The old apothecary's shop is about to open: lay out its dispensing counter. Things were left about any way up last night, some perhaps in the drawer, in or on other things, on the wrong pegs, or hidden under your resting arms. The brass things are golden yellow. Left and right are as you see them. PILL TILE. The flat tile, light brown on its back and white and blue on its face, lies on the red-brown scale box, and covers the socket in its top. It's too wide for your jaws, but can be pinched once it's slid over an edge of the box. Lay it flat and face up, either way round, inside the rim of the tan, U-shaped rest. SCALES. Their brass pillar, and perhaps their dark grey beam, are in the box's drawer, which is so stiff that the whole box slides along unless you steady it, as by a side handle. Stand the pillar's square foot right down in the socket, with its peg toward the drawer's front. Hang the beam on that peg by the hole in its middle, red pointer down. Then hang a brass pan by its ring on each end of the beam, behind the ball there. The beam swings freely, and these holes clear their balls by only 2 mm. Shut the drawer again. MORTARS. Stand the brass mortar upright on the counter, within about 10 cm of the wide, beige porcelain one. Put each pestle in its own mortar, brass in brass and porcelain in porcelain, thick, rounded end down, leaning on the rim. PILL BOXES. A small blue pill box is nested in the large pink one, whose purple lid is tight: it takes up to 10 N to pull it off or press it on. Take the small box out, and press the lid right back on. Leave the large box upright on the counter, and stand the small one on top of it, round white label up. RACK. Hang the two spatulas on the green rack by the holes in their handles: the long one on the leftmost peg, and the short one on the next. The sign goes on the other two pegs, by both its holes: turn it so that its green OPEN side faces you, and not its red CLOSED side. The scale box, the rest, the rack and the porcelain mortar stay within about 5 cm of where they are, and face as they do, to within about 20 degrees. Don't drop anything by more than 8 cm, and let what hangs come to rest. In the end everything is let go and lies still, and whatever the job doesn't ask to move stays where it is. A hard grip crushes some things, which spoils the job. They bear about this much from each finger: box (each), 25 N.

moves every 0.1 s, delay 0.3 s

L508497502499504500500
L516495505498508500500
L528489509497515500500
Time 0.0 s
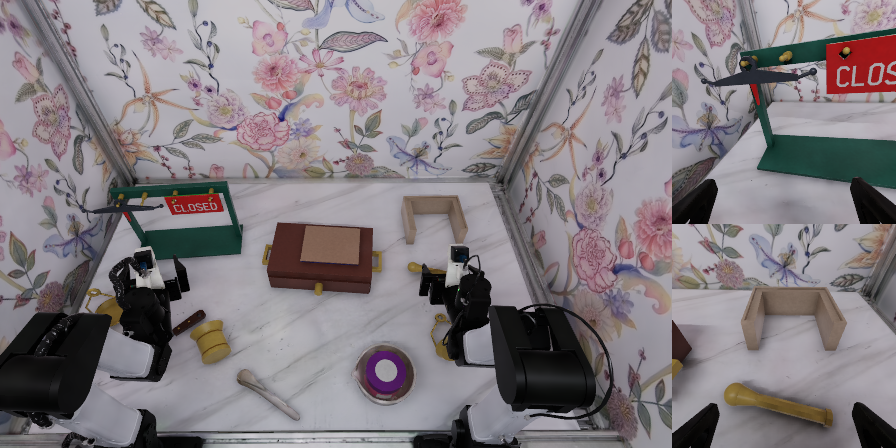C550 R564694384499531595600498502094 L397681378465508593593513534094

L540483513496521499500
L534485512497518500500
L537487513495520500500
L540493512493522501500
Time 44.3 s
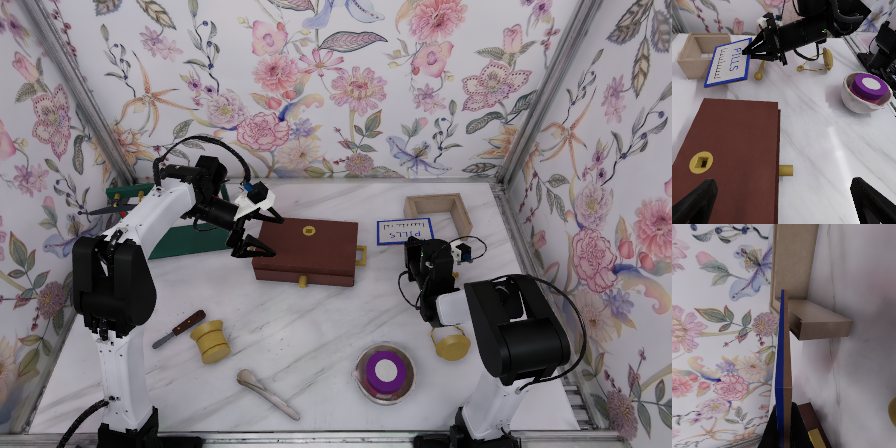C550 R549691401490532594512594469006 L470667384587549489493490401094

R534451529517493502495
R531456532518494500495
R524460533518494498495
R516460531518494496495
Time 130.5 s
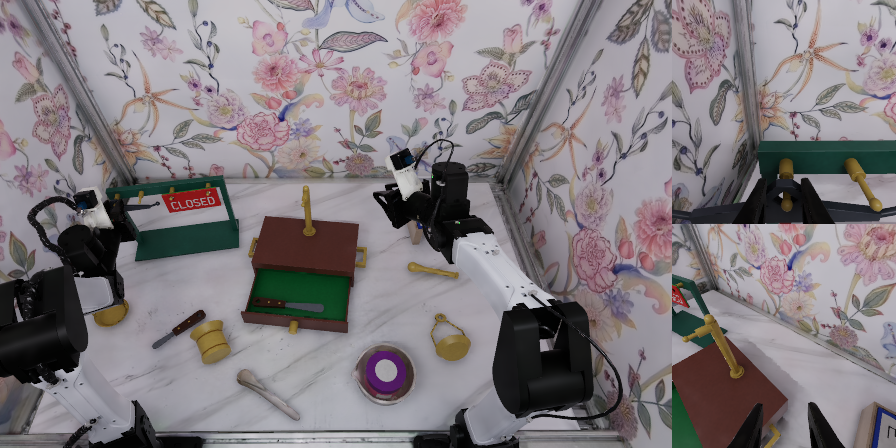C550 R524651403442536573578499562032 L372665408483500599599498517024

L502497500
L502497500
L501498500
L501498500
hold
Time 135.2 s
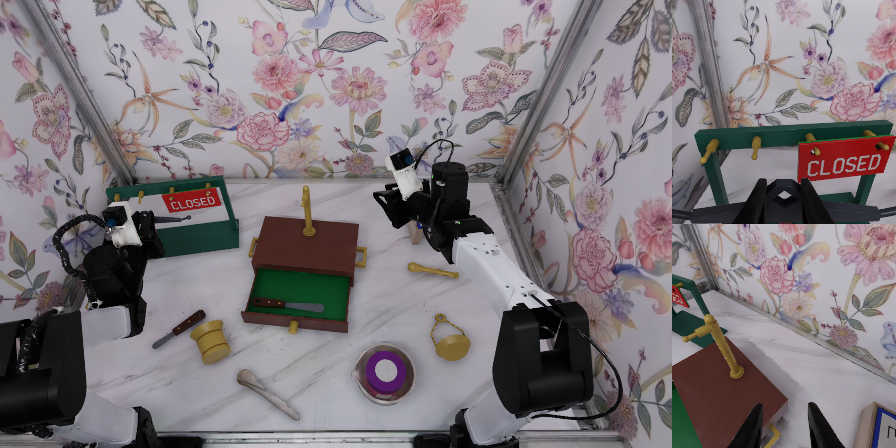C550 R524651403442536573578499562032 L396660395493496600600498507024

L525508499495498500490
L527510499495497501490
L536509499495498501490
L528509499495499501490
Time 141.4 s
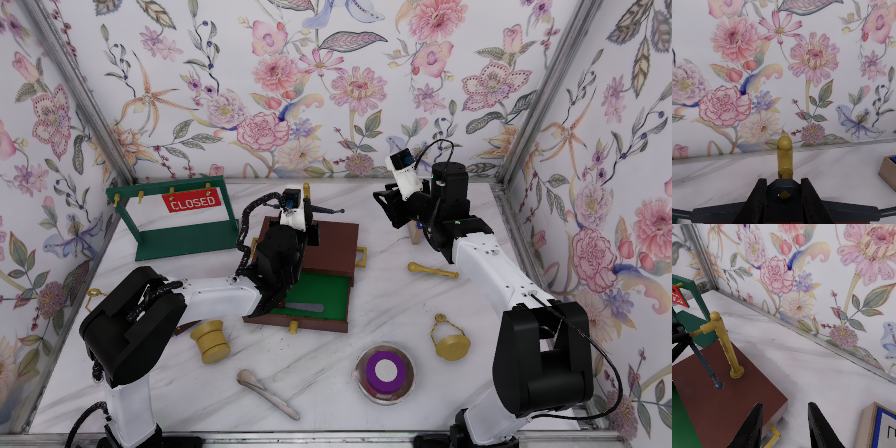C550 R524651403442536573578499562032 L482658402513500599599499487024

L501503502
hold
hold
hold
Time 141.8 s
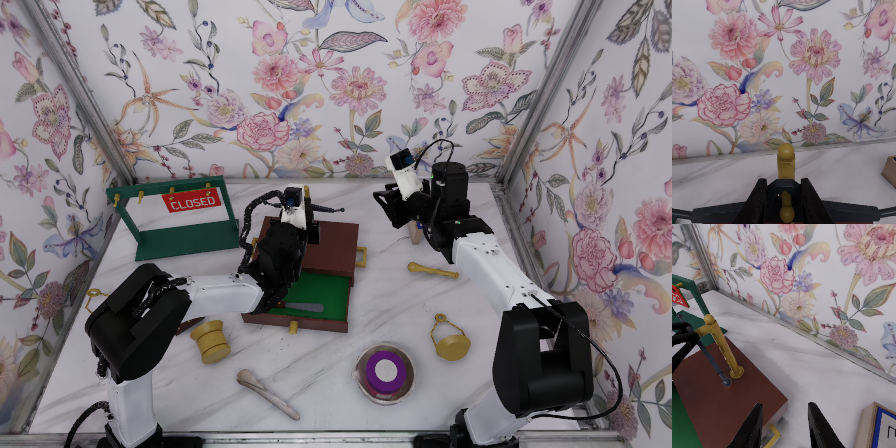C550 R524651403442536573578499562032 L482659404512500599599499488024

hold
L501500499500500499518
L501500500501500499518
L501500500501500500516
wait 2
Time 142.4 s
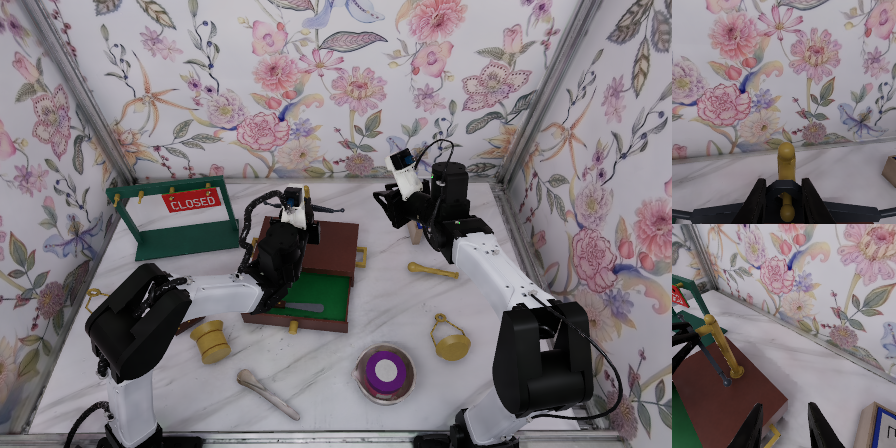C550 R524651403442536573578499562032 L482659404512501599599499488026

hold
L498500487
L497501475
L492505465496498498500
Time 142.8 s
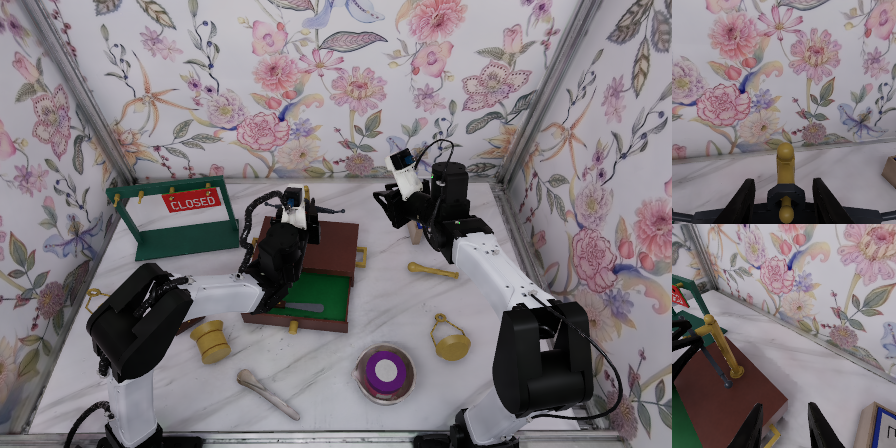C550 R524651403442536573578499562032 L482659405512500599599499488041

L489502459494496495500
L485497468491492490500
L481503478487488487500
L479515485482486487500
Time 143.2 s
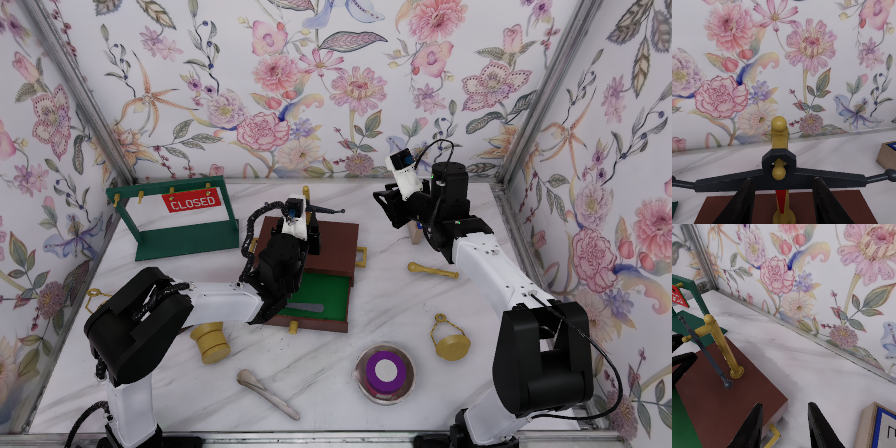C550 R524651403442536573578499562032 L483663399514503599599499486041

L479523487479485488500
L481520486478485487500
L481516485479485486500
L479516483479485486500
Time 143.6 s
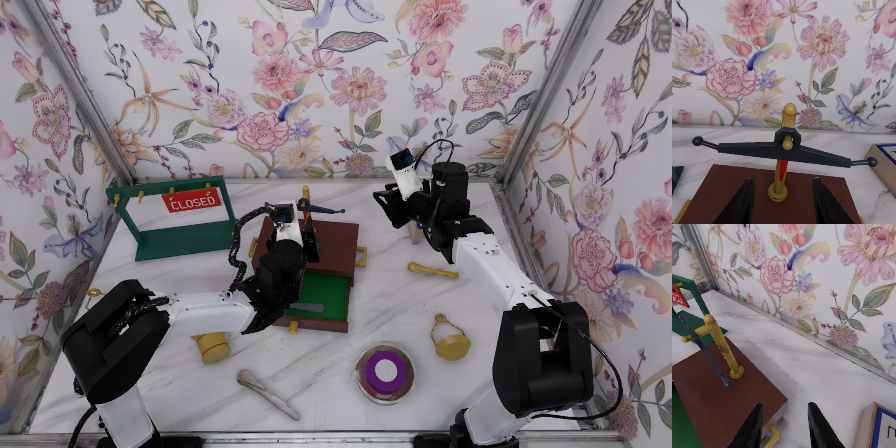C550 R524651403442536573578499562032 L480662393508509599599486493041

L478518482479485487500
L477520481478485488500
L477520480478485488500
L477519479478486488500
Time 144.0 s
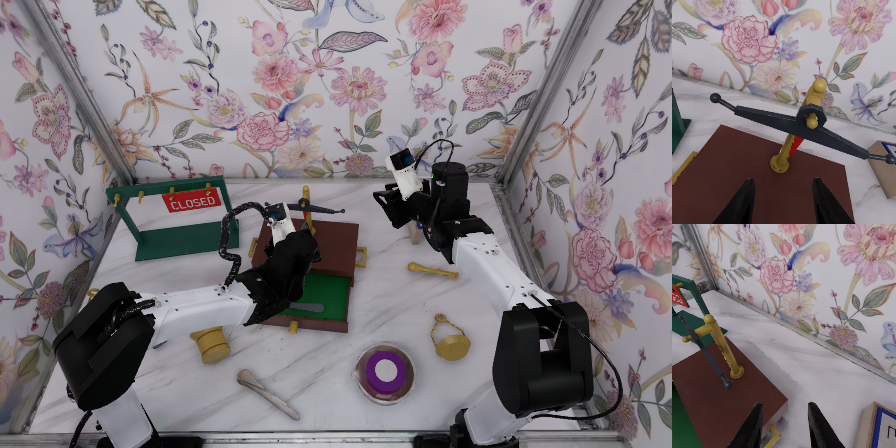C550 R524651403442536573578499562032 L478667391500528596595471508041

L478521479477486488500
L477522479477486489500
L476522480477486489500
L476525479476486489500
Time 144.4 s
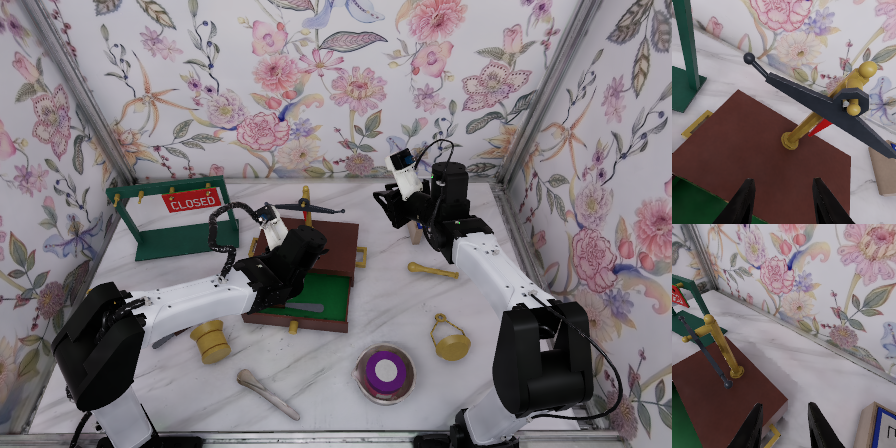C550 R524651403442536573578499562032 L475672387495548588586458528041

L476528477475487490500
L478529477474487490500
L478530477474487490500
L480530476474487490500
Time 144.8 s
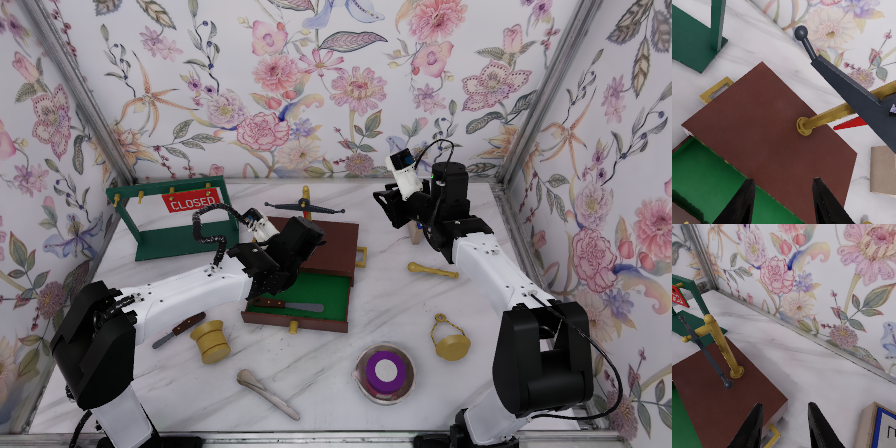C550 R524651403442536573578499562032 L472675384494563577574451545041

L480530475474487490500
L481528475474488490500
L481527475474488490500
L481526474474488490500
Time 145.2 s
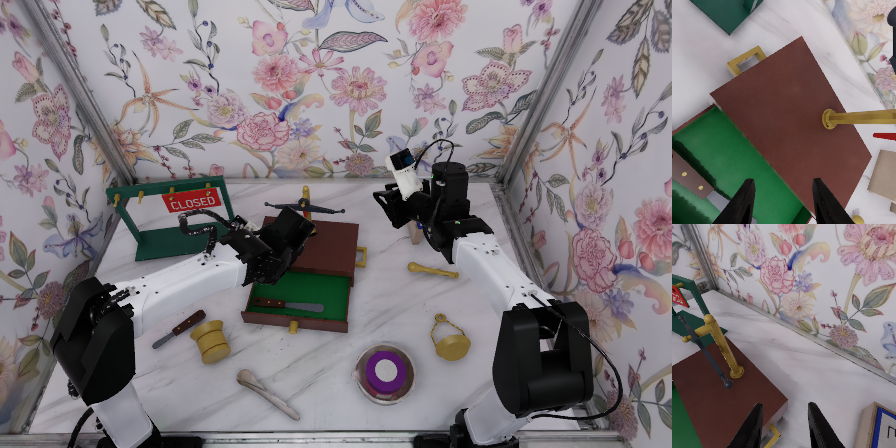C550 R524651403442536573578499562032 L469680381498578563560451563041

L483525473474488489500
L484525473474489489500
L484524473474489489500
L485524472474489489500
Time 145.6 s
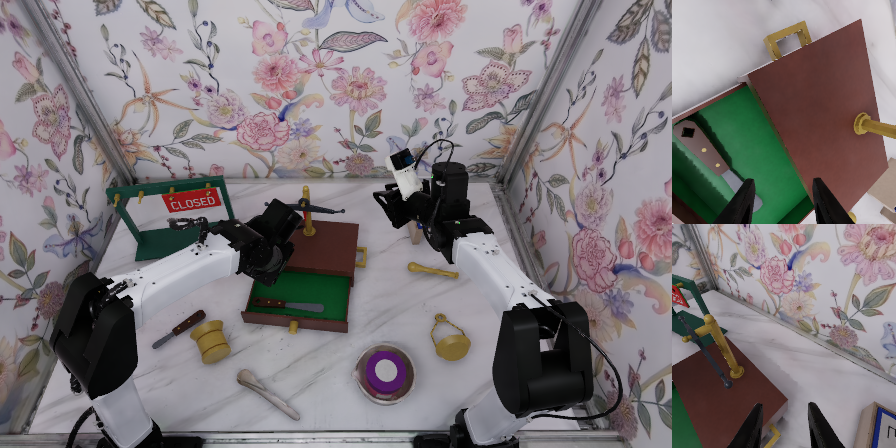C550 R524651403442536573578499562032 L465686379504588547545457578041

L485524471473489489500
L486523470473489489500
L486523469474490490500
L488521470477492492500
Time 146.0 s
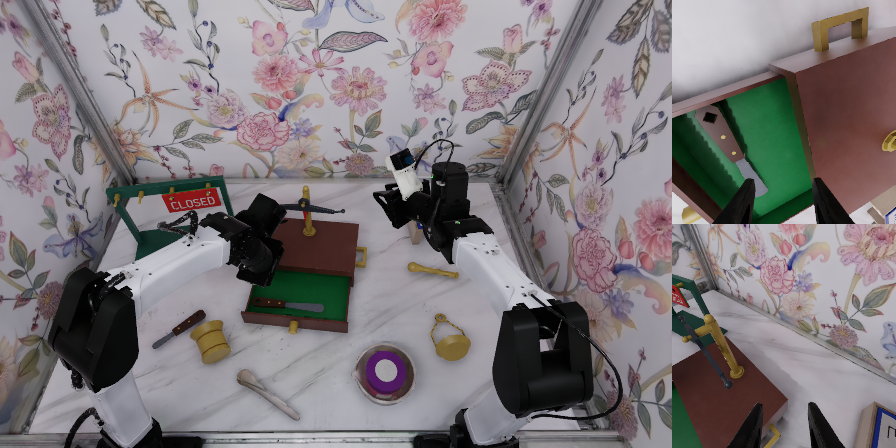C550 R524651403442536573578499562032 L462690376514594531530466589041

L489520469479494494500
L489521469479495496500
L487521469479495496500
L487520471480495498500
